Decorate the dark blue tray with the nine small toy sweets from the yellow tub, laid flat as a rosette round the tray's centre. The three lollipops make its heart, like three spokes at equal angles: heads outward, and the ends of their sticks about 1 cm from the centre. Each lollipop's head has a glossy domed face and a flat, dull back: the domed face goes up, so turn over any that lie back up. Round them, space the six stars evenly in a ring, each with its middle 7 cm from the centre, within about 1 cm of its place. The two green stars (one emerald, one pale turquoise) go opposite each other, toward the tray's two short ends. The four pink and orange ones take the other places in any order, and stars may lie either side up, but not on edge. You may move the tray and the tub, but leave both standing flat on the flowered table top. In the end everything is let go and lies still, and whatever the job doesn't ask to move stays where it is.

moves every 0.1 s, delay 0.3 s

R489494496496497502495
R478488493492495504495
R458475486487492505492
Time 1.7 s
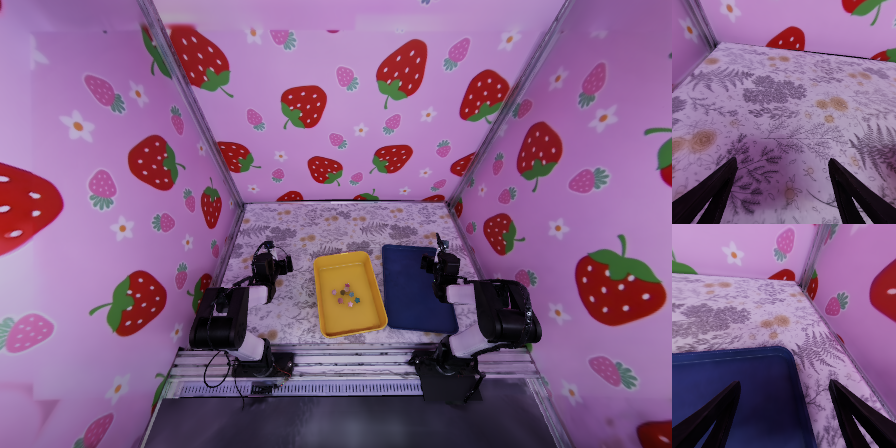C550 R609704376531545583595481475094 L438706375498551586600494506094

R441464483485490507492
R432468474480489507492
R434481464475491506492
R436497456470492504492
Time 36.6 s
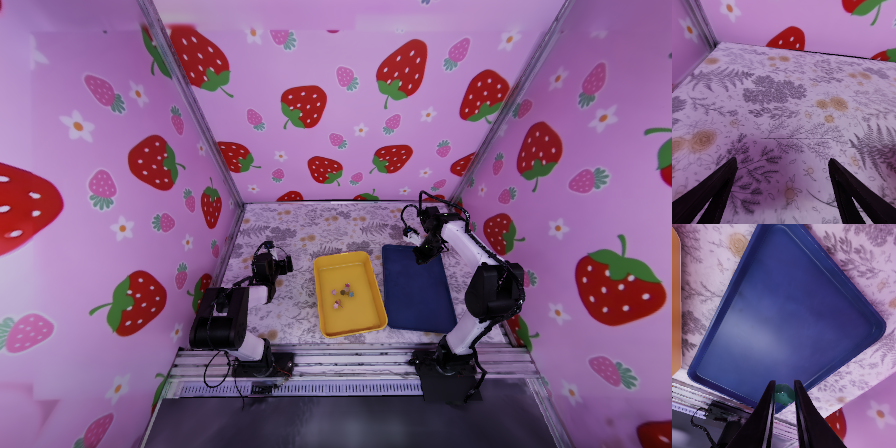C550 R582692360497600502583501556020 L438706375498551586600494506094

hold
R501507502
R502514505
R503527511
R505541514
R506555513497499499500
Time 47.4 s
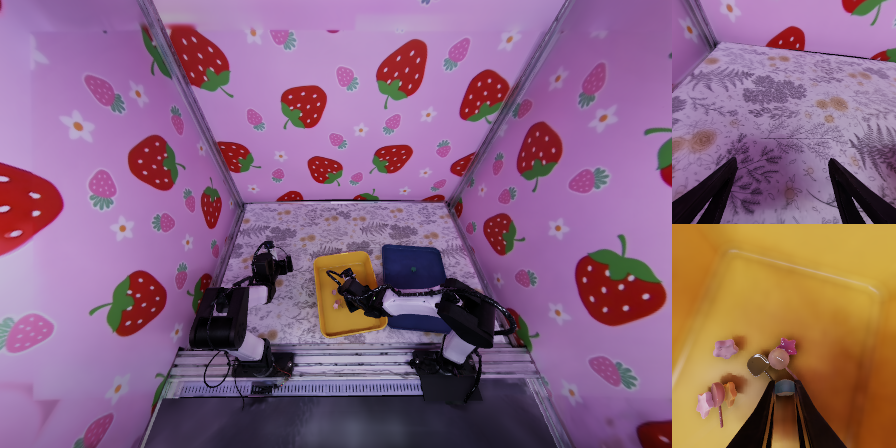C550 R514718337476584549589499546020 L438706375498551586600494506094

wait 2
R500491500500500500507
R500482500
R500458500
R501436499
R505420499498500500500
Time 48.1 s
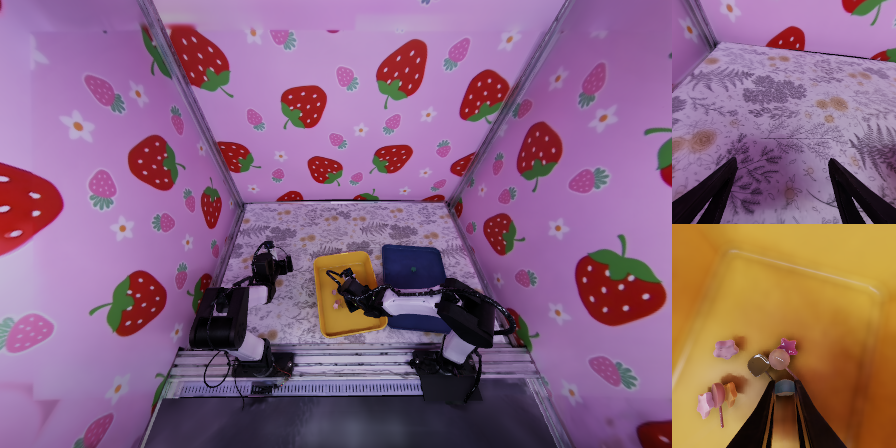C550 R514718337476584548589499546020 L438706375498551586600494506094

R511417496495500498500
R540447491490500493500
R568477485487500489500
R588500480484500486500
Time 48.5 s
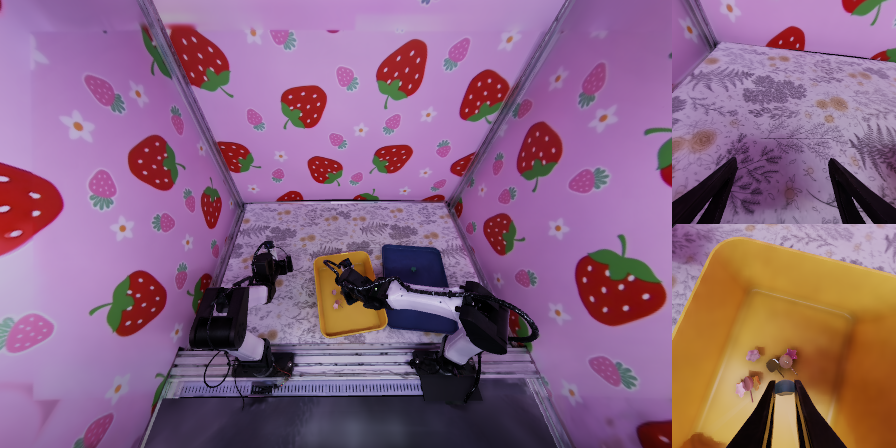C550 R511699339473583549589502546020 L438706375498551586600494506094

R590506477483498487500
R584506477483497489500
R580506476483495490500
R578505475483494491500
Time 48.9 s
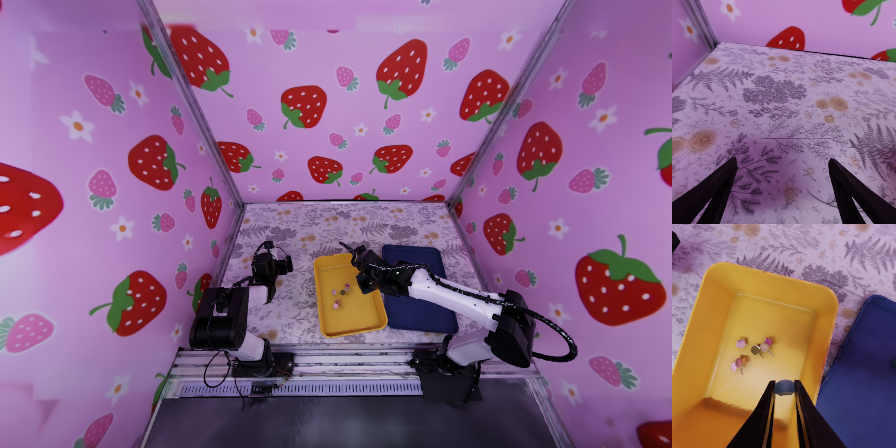C550 R528687340479588542591501542020 L438706375498551586600494506094

R576505474482494492500
R575508473482493492500
R573511472482492493500
R559530472482491493500
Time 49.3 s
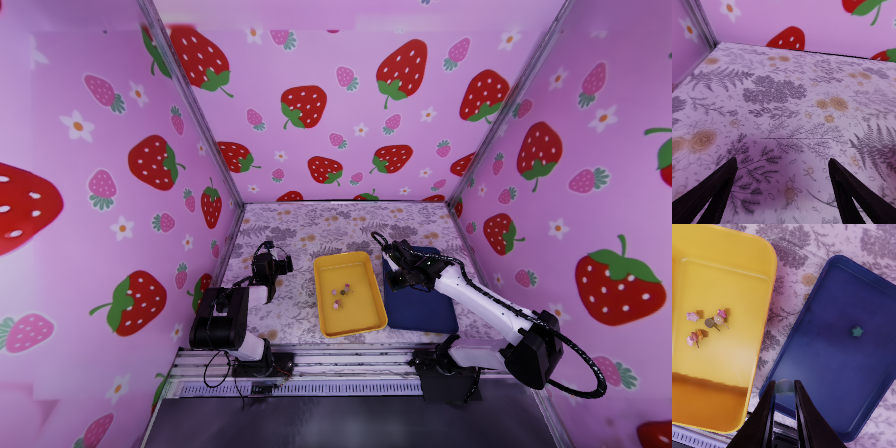C550 R554687338488594530592500539020 L438706375498551586600494506094

R544546474483490494500
R522555477484490495500
R507556485486492497500
R500545495493495498500
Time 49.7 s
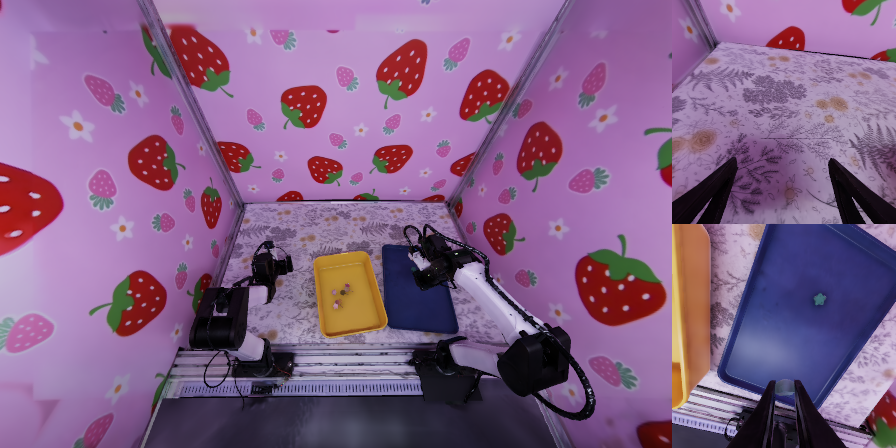C550 R577692335495599516593498537020 L438706375498551586600494506094

R499536499497497499500
R499526499
R499521499
R499516497
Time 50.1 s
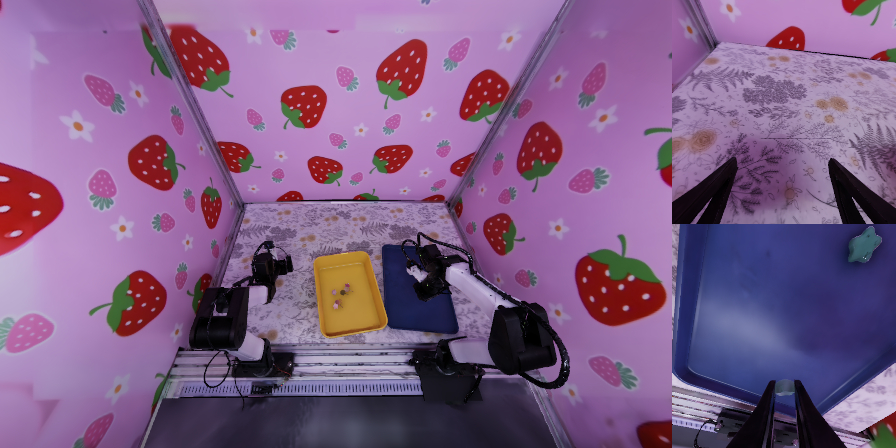C550 R581709331499600500590501543020 L438706375498551586600494506094

R500513496
R500509494
R501506493
R501504491
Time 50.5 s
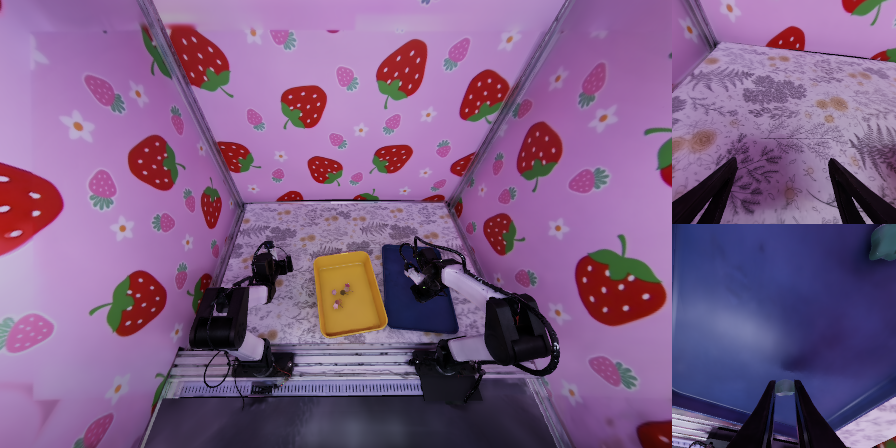C550 R581715332499600501590500543020 L438706375498551586600494506094

R501504490
R501504489497499499500
R501504489497499499500
R501503491
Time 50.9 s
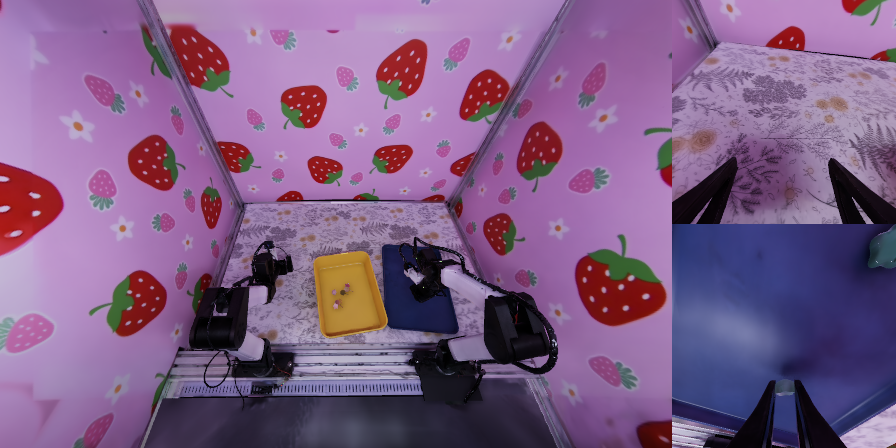C550 R581716333499600503590500543020 L438706375498551586600494506094

R500500494
R500499496
R500499497
R501499497
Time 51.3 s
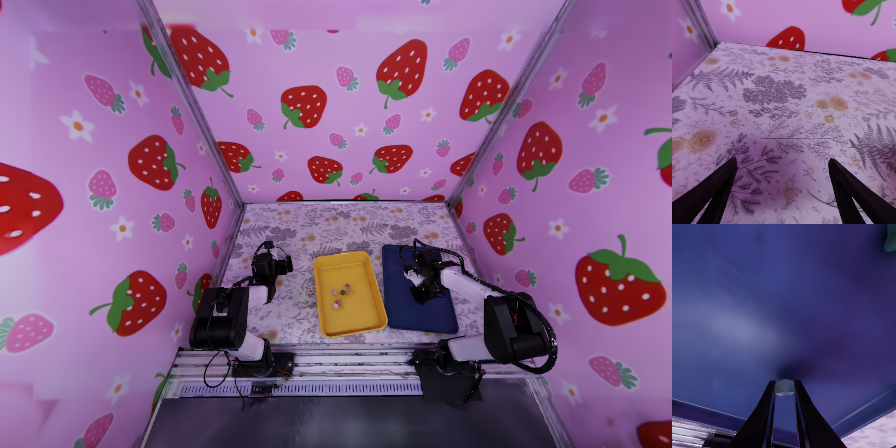C550 R581717331499600501590500543020 L438706375498551586600494506094

R500499498
hold
hold
hold
